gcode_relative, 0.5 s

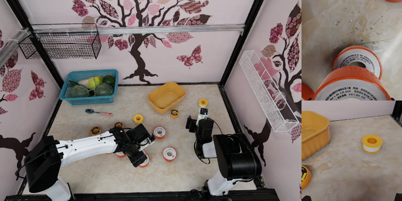R 385 -320 96, 93 -14 -34, -16 -99 -4, 88. L 191 8 81, 13 -19 -97, -84 -54 0, 68. Camera -131 -61 875, 64 0 -76, -2 -100 -2

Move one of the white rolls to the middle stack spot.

T2 G91 G1 X1.6 Y-2.9 Z-11.2 A-0.2 B-0.1 C-0.2 S60.9
